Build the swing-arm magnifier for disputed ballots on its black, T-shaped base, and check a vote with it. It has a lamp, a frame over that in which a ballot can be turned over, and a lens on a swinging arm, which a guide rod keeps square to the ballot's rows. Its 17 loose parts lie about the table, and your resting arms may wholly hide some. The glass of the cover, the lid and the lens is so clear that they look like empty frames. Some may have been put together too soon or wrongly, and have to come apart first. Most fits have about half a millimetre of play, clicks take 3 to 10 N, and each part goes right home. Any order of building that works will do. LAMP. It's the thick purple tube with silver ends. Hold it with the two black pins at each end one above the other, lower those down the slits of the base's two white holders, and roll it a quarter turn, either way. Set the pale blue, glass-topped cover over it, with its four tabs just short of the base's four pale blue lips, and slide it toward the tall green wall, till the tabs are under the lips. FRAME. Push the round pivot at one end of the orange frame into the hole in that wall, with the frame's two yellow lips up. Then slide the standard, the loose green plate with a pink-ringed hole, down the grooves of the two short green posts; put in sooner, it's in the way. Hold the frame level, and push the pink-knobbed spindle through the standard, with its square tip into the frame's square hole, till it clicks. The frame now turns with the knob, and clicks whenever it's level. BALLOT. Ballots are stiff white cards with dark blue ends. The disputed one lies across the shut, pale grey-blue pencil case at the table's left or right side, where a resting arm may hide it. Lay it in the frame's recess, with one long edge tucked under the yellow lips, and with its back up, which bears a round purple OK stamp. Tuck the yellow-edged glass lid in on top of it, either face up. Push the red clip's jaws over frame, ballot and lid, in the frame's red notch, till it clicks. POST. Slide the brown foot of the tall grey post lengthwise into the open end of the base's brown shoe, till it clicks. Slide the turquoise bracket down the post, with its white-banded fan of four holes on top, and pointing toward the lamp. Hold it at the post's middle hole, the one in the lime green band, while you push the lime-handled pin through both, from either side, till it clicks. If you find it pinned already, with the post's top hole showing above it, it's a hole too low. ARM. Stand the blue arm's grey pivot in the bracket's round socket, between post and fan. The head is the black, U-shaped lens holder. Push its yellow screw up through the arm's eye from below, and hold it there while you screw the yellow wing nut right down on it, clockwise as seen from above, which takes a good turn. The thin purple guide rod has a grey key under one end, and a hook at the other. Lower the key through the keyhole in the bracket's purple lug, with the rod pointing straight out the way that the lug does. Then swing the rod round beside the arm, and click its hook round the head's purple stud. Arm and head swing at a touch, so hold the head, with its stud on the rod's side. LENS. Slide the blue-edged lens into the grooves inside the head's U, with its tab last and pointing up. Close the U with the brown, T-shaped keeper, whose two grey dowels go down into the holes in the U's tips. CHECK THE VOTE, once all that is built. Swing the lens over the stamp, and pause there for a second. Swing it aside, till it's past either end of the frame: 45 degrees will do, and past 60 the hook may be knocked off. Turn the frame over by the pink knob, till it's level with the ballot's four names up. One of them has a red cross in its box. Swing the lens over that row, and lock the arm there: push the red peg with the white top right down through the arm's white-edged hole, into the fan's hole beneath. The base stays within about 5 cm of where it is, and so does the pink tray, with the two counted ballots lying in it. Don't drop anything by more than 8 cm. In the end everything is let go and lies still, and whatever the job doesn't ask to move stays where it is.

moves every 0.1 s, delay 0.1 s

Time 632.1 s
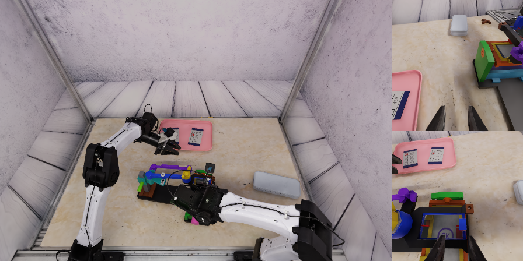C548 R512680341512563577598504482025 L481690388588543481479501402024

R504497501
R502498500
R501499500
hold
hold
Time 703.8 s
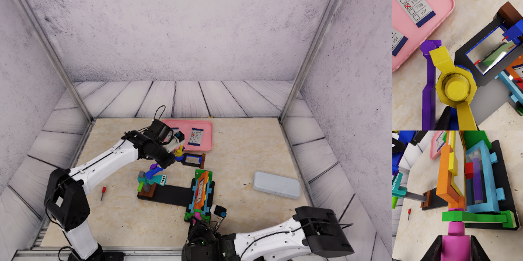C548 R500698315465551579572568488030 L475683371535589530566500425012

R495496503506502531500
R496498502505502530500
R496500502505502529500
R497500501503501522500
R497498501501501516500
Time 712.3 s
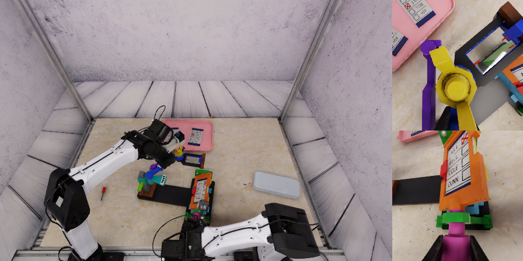C548 R501699316496567574596523484028 L475683371535589530566500425012

R491495500507501533500
R493495500506501533500
R494496500506501532500
R495497500505501530500
R496499500505501527500
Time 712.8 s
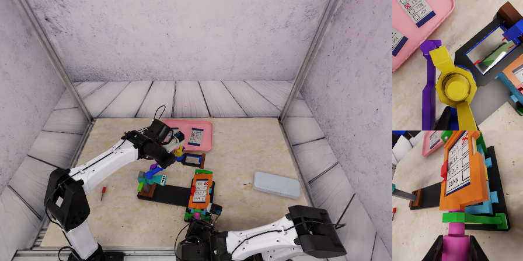C548 R501698315473557578581557487028 L475683371535589530566500425012

R497500501504501525500
R498500501503501517500
R498500500502501511500
R498500500501501505500
R500501500501500503500
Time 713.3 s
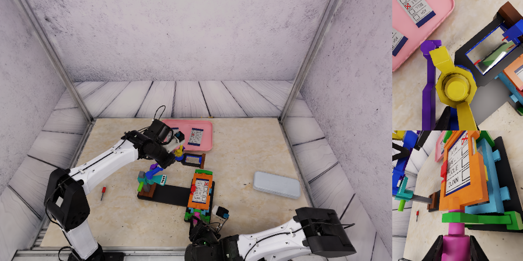C548 R500698316462547580567573489028 L475683371535589530566500425012

hold
hold
hold
hold
hold
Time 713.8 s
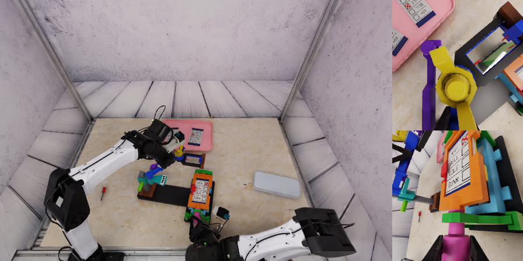C548 R500698316461545580565575489028 L475683371535589530566500425012

hold
hold
R500500500
R501499500
R500500500500500500528
R500500499500500500528
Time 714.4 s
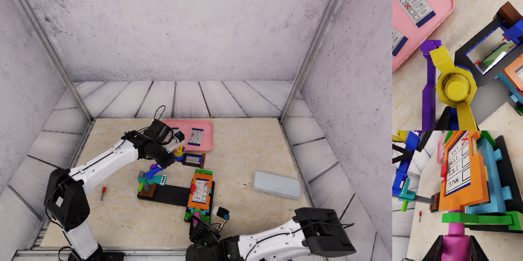C548 R500698316461545580565575489033 L475683371535589530566500425012

R500499499500500500518
R499497500
R499497500
R498497500
R497496500
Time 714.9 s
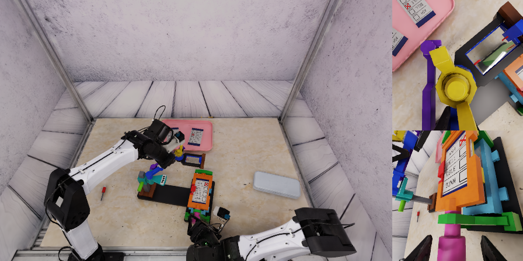C548 R501699316462546580566574489055 L475683371535589530566500425012

R497496500
R497496500
R497497500
R498497500
hold
hold
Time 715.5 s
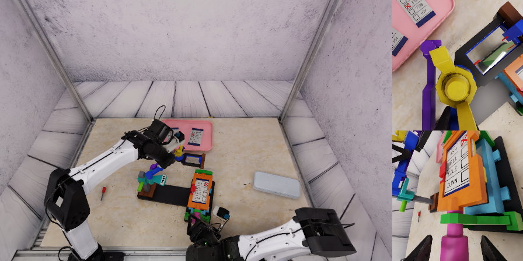C548 R500698316462545580565575489055 L475683371535589530566500425012

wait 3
R506497492495496495500 L507501488499509500500
R511494484490493489500 L515501475498517500500
R510496484490493490500 L514501476498516500500
R511495483488491487500 L515499473498521500500
R514498484486489483500 L515498472498524499500
R512498486488490486500 L513498475498521498500
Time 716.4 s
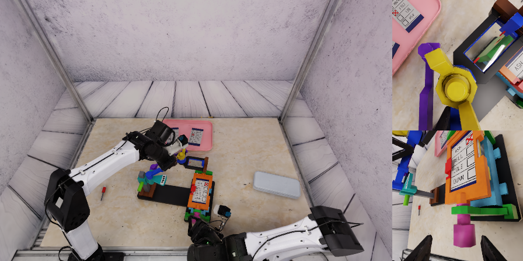C548 R502693312459554574570570487055 L478683367537589526554501416012

R511496486489491487500 L512497474498522498500
R513501487490491486500 L510497475498521498500
R512500489491492487500 L509497475498521498500
R509500492494494491500 L508497476498519498500
R508504495496496493500 L506497478498517498500
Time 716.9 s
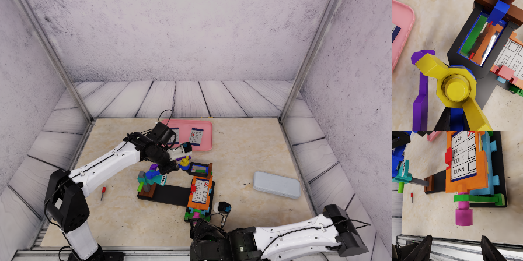C548 R503688308459566563577562485055 L481683361542589516534501406012

R506507497498497494500 L505497480498515498500
R504506498498497495500 L505497480498514498500
R502504498499498497500 L504497483498511498500
R502503498499498497500 L504498484499514498500
R501502499 L504499483500517499500
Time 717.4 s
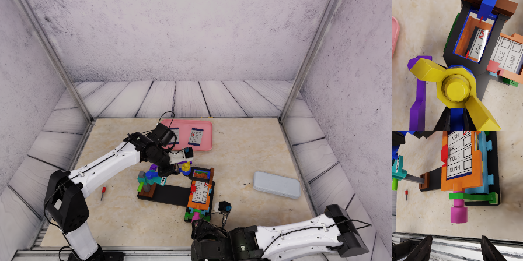C548 R505689307460569560580558486055 L482683357544589510519501402012

R500502499 L504499486500514499500
L503498490500510499500
L503498493500506499500
L502498495500504499500
L502498496500504499500
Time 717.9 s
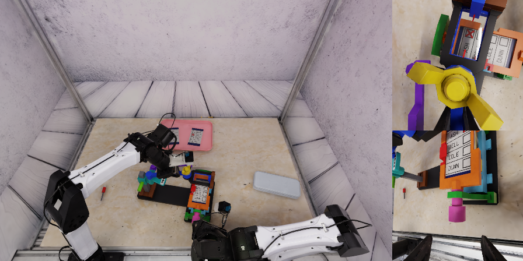C548 R505689306461570559581557487055 L482683354545589505508501400012

L502498497500503499500
L502499497
L502498498
L502499499
L502498499
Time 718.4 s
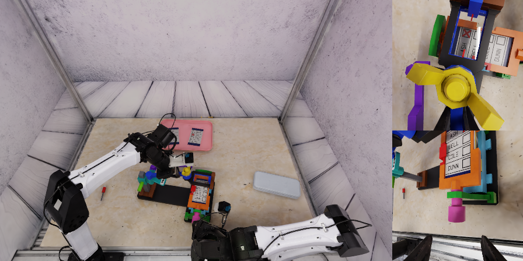C548 R505689306461570559581557487055 L482683353546589504506501400012

L502498500
L502499500
L502499500
L502499500
L502499500
L502499500
L502499500
L502499500
L502499500
L502499500
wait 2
L501499499499500499514
L501499499499500499514
L500499501500500500509
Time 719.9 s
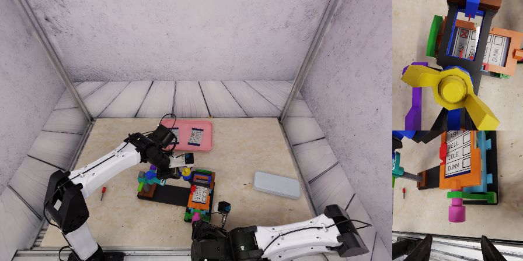C548 R505689306461570559581557487055 L483683352546589502505500400021

L498499506
L498499506
L498500506
L492494507502498501500
L487487508502497501500
